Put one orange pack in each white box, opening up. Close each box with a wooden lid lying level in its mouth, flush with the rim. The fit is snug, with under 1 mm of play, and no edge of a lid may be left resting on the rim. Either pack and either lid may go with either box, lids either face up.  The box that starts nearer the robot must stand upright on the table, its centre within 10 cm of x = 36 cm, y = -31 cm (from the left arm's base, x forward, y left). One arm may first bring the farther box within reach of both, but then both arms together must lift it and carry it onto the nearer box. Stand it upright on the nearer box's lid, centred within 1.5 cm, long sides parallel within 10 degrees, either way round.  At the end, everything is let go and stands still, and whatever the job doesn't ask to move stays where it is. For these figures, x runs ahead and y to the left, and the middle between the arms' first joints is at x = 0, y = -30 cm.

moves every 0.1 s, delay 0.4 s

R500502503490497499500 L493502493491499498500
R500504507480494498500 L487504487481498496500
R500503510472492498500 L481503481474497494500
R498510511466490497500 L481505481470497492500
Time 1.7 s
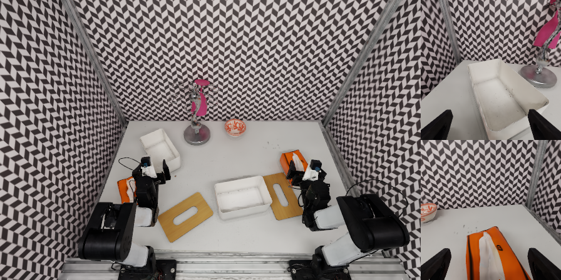C551 R593690370513507599599502487091 L435690372485515598599500515090

R496529506457488497500 L483520478463498491500
R496541501453488497500 L485532473459499490500
R496538497453488498500 L485532469458499489500
R495534496455488498500 L486525467461499489500
R495531494456487498500 L487518467463499490500
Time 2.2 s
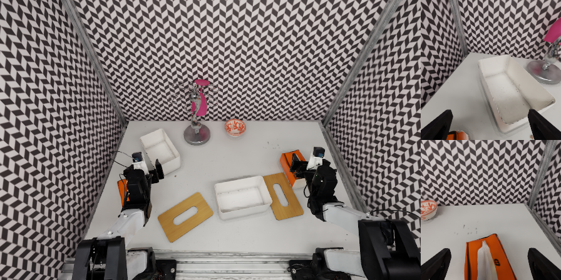C551 R595683375508524597600498492091 L428686368481531593598499520090

R496527491457487498500 L488517467463499490500
R497523490457488498500 L488517466463499490500
R497520488458488498500 L488514466463499490500
R497518487458488499500 L488511465464499490500
R498518484458489499500 L488509464465499490500
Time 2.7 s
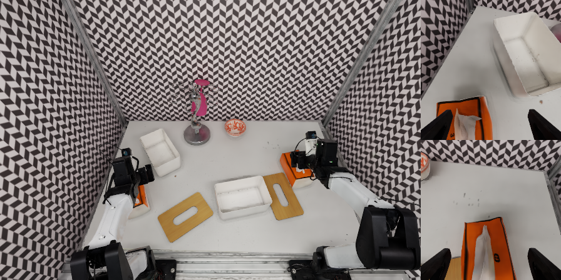C551 R595689381499566575600494506091 L419691360483570569596498526090

R498515480468492500500 L494505470475500492500
R497511475478495500500 L500503477484501495500
R497507472485497501500 L505500483491502497500
R498502482491498501500 L504498491495502498500
R498499489495498501500 L502496496
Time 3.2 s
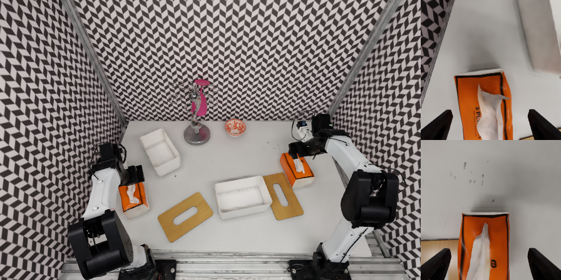C551 R595693387495591540598496521091 L412695352489593534595500531090

R499498494497498501500 L500495498
R499498496 L500496500
R499497499 L500498500
hold
hold
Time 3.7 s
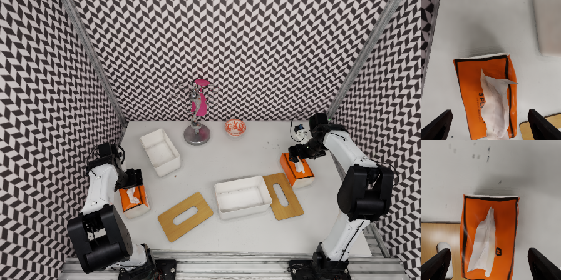C551 R595696380494596526597499524091 L412696347492597524595500530090

hold
hold
hold
hold
R501510499500505500500 L498508496501494500500
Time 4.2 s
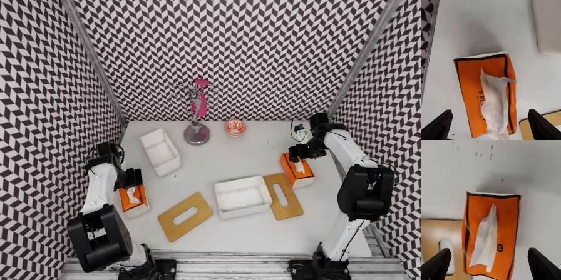C551 R594695380493597525597500525091 L413696347493597523596500529090

R502518497500509500500 L497517492501489500500
R502527497500508500500 L497526492501490500500
R502529497500506499500 L498527494501492501500
R503520502502504498500 L497518499502495502500
R503517504503503498500 L496514503503497503500
R503516504502502498500 L496514502503498503500
R502517501 L497516500501498502500
R502514500 L498513499
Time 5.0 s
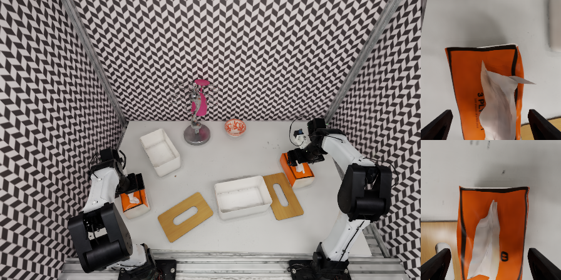C551 R594702378493597523598502520091 L413703344494598521593498536090

R502515499 L498511500
R502516499 L498513498
R502518498 L499515497
R502519498 L499517496
R502516497 L499514497
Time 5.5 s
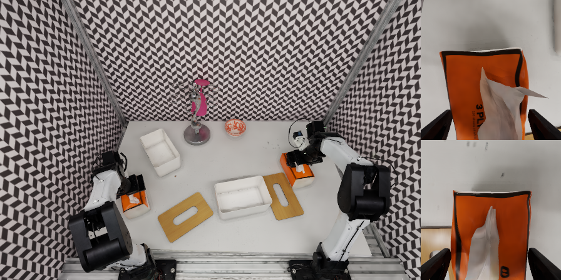C551 R594705379493596526598502520091 L412706345493597523593498536090

R502513498 L499510497
R502510498 L498507498
R502509498 L499507497
R502509497499502498500 L499507496
R502509496498502498500 L499507496
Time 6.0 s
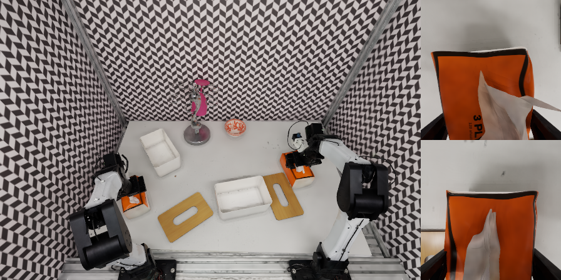C551 R594708379493596526598502520091 L412709345493597523593498536090

R502508496 L499505496
R502505498 L499503499
R501502499
hold
hold
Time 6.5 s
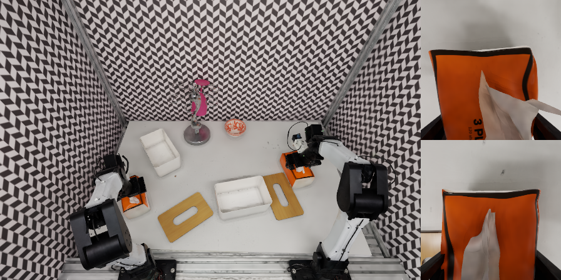C551 R595710379494596526598501519091 L412710345492597523593499537090

hold
hold
R500500500500500500495 L500500499500500500495
R500500500500500500495 L500500499500500500495
R499500500500500500492 L500500499500500500492
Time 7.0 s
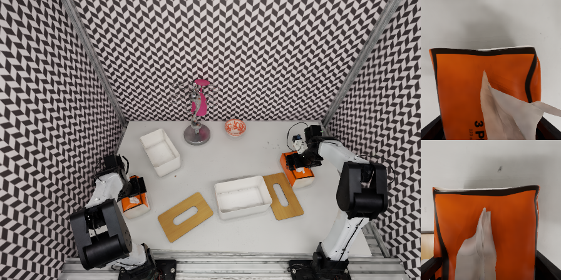C551 R595711379495597525598500518091 L412711345491597523593499538090

R500500500500500500492 L501500499500500500492
R500500500500500500492 L501500499500500500492
R500500500500500500492 L501500499500500500492
R500500500500500500492 L500499499500500500492
R500500500500500500492 L500499499500500500492
R500500500500500500492 L501499499500500500492
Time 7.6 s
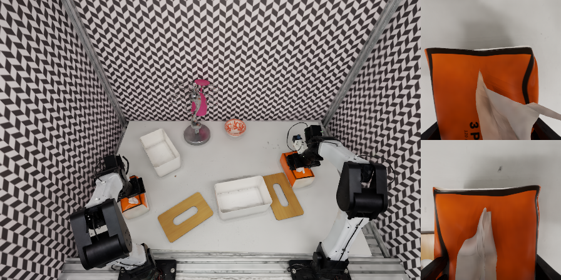C551 R595711379495597525598500518081 L412711345491597523593499538080

R500500500500500500492 L501499499500500500495
R500500500500500500495 L501499499500500500495
R500500500500500500506 L500499499500500500506
R498485499500499500500 L500487499
R497470498500498500500 L501475500
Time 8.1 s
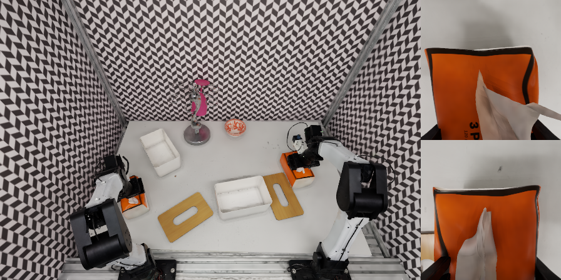C551 R595711379495597525598500518075 L412711345491597523593500538075

R487457493500491500500 L502461503
R477445490502485500500 L502448509
R467438485503478501500 L502440514503499500500
R462433481504474501500 L506440514
R460433478504472502500 L510445514
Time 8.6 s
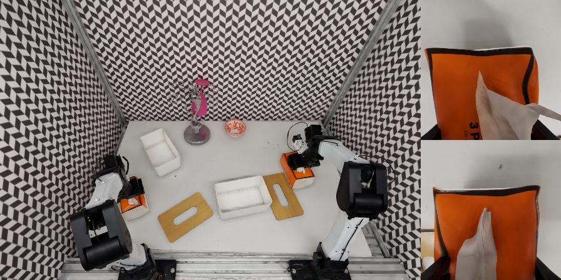C551 R595709378495597523598501518076 L412709343491597521592500538075

R460437475503471502500 L512450514500499499500
R457448471502468503500 L515465520498498498500
R454457469501466503500 L517476527497497498500
R449470465501463503500 L520489536498495498500
R446478464501461503500 L522495544499494498500
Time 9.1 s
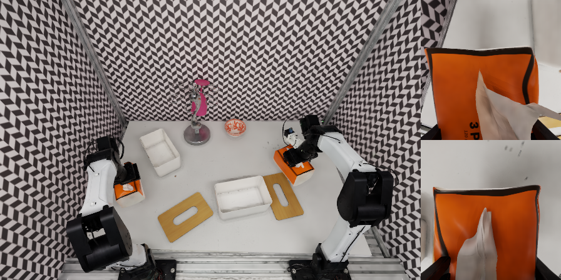C551 R584692374491597522591499542076 L412688349489596525592501539075

R445483464502460504500 L522498548500493499500
R446486464502460504500 L521498552501493499500
R447489463502460504500 L521498552502493500500
R447490462501460504500 L521498552502492500500
R447490462501460504500 L522498551502492500500
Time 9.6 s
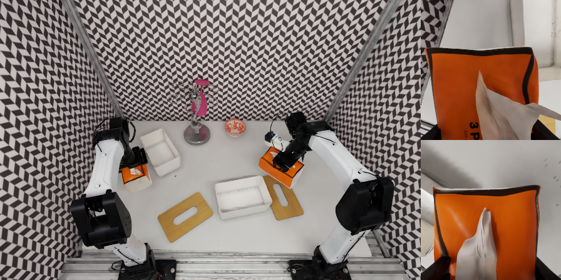C551 R565684364483597515565500576076 L420682362489597521591501541075

R448491462500460504500 L522499551502493500500
R448492464500460504500 L522500549501493500500
R447493466499460504500 L522501547500493500500
R463493477499472504500 L514501529499495500500
R480492486499483504500 L507502510498496500500
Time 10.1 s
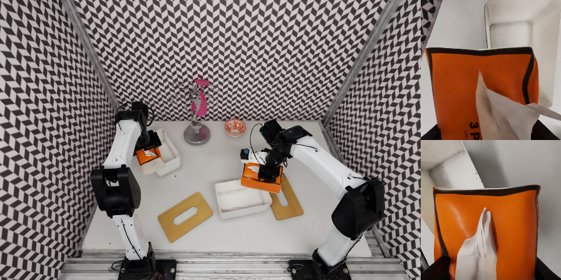C551 R544684352477597505520500598076 L429683383487597521588501547075

R494490492499492504500 L501501493496497500500
R499489496499496504500 L500498496
R499489496499498504500 L499497500
R498489496499498504500 L499496503
R498489497499499503500 L499497504
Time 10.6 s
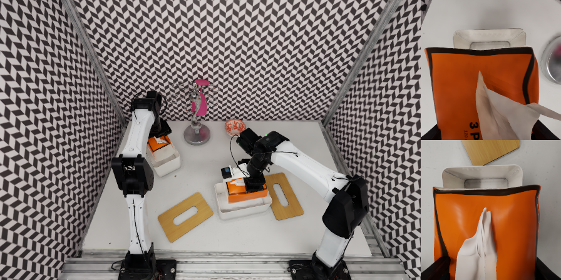C551 R529685342477597495483501599076 L436684398486597521586501552075

R498490497499499503500 L500499503
R499493498 L500503502
R500497498 L500505500
R501498499 L500504500
hold
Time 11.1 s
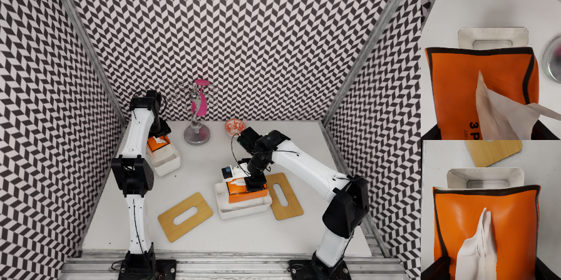C551 R528684342475597494481501598076 L435682397486597521585501553075

hold
hold
hold
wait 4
L501497501
L501497501
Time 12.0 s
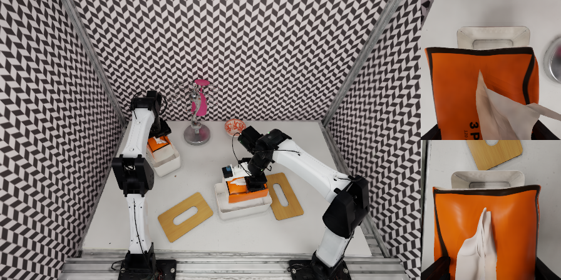C551 R528683341474596493480502598076 L435684397486597520585502553075

L500497501
L500498501
L500498501
L500498501
R500512500 L501513502
R501524500 L501528503
R501528499 L501530502
R501534499 L501527506504500500500
R499535502 L502521511508500500500
R499529502 L502513510508500500500
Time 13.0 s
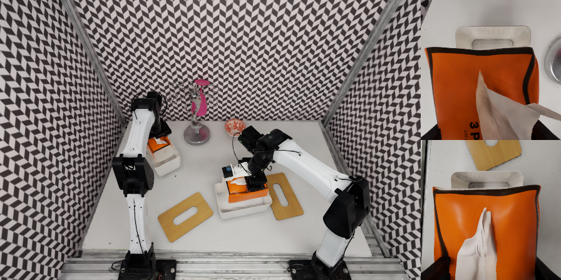C551 R528683341473596493480501598076 L435687397486597518585503553075

R499530502 L502513509507500500500
R498531503 L502514509507500500500
R499534504 L504512494506495500500
R498533505 L507506481505489500500
R496525516 L510494470505483500500
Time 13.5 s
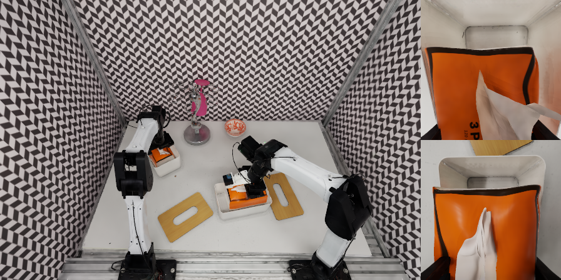C551 R529695340475596492480503598076 L435703396486598515585505553075

R494522523 L511491461503479500500
R496520519 L509493470502483500500
R493515524 L507493468502481500500
R492511527 L506494465503479501500
R493511523 L504495469502482501500
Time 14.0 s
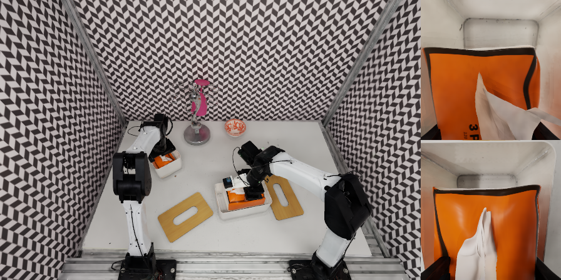C551 R529702342473596494481500598076 L437709390484597517579503561075

R496513517 L506494465501481501500
R498514510498499498500 L507494463501479501500
R498514507497499498500 L505496466500483501500
R499516504497499498500 L502497476499488501500
R501517500497499498500 L499499487500493501500
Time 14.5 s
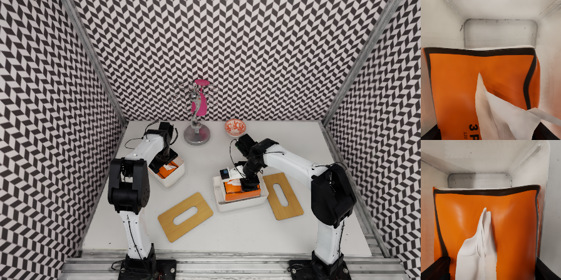C551 R527704352472596496482499598076 L440709378480597514565502576075

R502520495497499498500 L497504494499503501500
R502523493497499498500 L498508499498512501500
R502522492497499498500 L498505500499512501500
R502519494497499498500 L500503499499510501500
R501514496498499499514 L499503496498506501514
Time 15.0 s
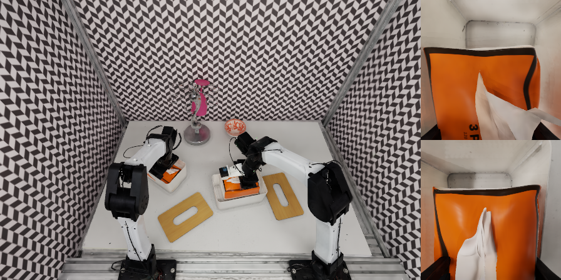C551 R526704355472596496481498598076 L443709372478597513553501585075

R501513496498500499511 L499502495498503500511
R501513495498499499506 L499502494498502500506
R501513495497499498500 L499502492497502500500
R501511496497500498500 L499502492
R501509497 L499502493
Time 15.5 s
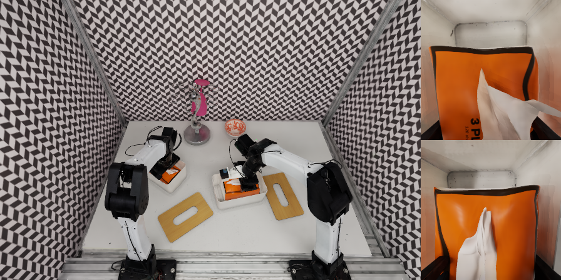C551 R526707354472596496481499598084 L443710373478596516561501579083

R502502497 L499495495498500500504
R502495497 L499487496
R502481497 L499473497
R502467498 L500460500
R501448498 L500443502
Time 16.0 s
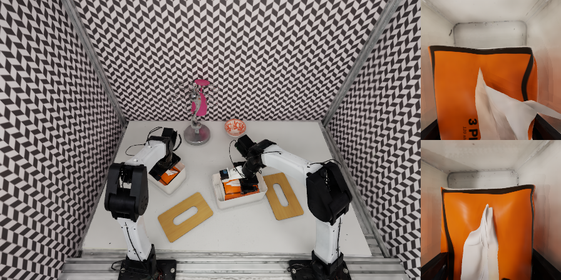C551 R526708354472596496481499598087 L443710372478596515563502578087

R502437497 L500432501
R504453493 L500450497
R507474490496500498500 L499472492
R509495487495500496500 L499494489496499500500
R507498490496500497500 L499500493496499500500
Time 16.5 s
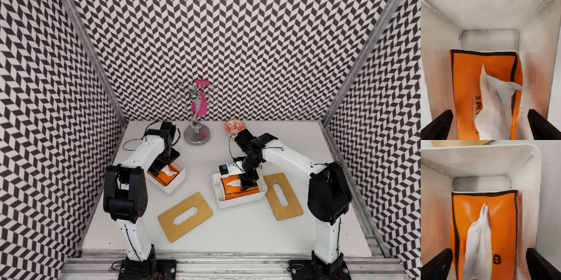C551 R525698355472596496481498598087 L443699373478596515563502578089

R504497493 L500499498
R503497495
R502497497
R501496499 L501498503
R501496500 L501499503
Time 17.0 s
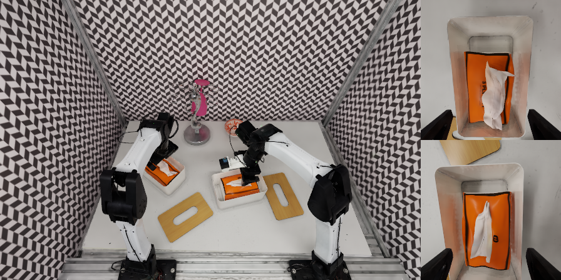C551 R526689354473596495481500598087 L443689372478596515563502578089

R500496501 L500501502
R499496502 L500502501
R499496502 L500502501
R499497502 L500502501
R499497502 L500502501
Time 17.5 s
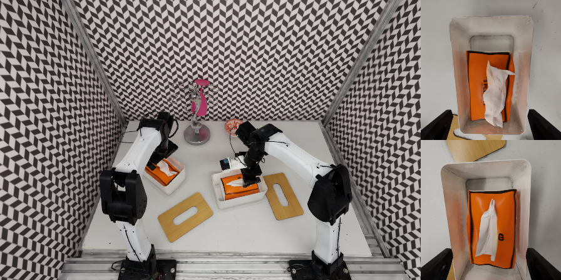C551 R527690353474596492481503598087 L443688372478597514563502578089

R500498501 L500502501
R500498501 L500502501
hold
hold
hold
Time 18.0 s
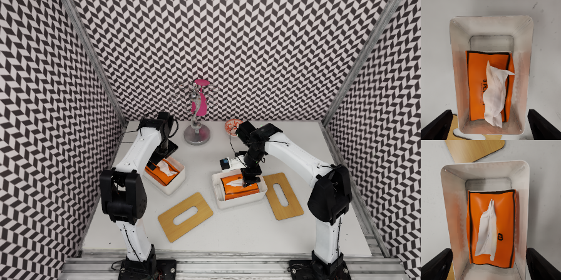C551 R527689353474596493481502598087 L443688372479597514562502578089

hold
R510500501500510499495 L505501491499511500495
R519502501498519497495 L511502481497523500495
R527505501497527495492 L516503472495533500492
R531508503496532494492 L519498469495538500492
R532510504496533493492 L523494471497541499492
R532511503496534493492 L524496471496542499492
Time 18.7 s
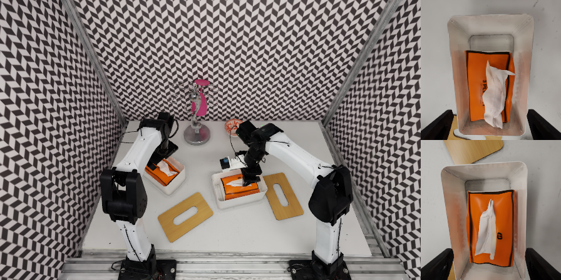C551 R527688353473596494484502599084 L443690371479597513565504576086

R532510503496534493492 L522499469495543499492
R532510503496535493492 L522501469495543500492
R532510503496535493492 L522501468495543499492
R532511503496535492492 L522501468495543499492
R532511502496535492492 L522500467495543499492
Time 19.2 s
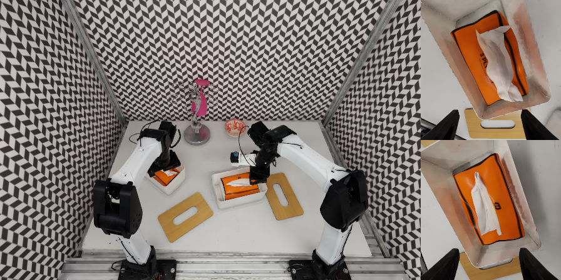C551 R539688353478598499520505598069 L448691360486598512590508543072

R533510502496535492492 L521501466495543499492
R534510501495535492492 L521502464494543499492
R534510501495535493492 L520502463494543499492
R535511499495535492492 L519503462493543500492
R536512496494535492492 L519503461493542500492
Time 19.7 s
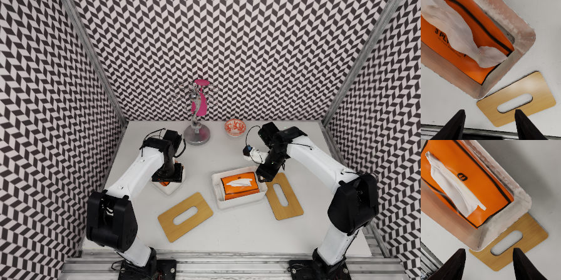C551 R550690354485599503558507581055 L456692349493599510600508495057

R533516495494532492492 L519504460492542500492
R531519496494530493492 L518505460492543499492
R525527496495524493492 L514513464493537499492
R519533497496519494492 L511520469494531499492
R512542499498512495492 L507534478496521499492
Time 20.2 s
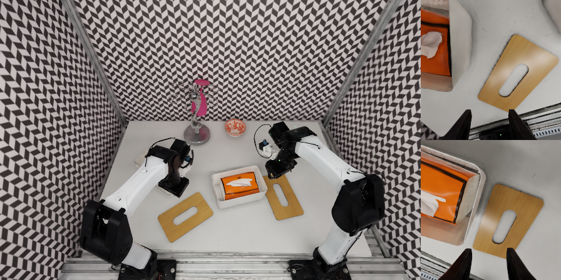C551 R562691355492600503587505550040 L463692337496600505585506448042

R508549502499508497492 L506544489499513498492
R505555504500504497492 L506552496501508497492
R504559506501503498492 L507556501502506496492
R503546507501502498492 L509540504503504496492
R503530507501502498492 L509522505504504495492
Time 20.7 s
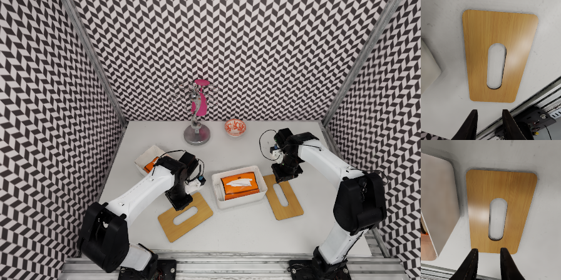C551 R569700353498600498596503527026 L466700326495600496561500420027

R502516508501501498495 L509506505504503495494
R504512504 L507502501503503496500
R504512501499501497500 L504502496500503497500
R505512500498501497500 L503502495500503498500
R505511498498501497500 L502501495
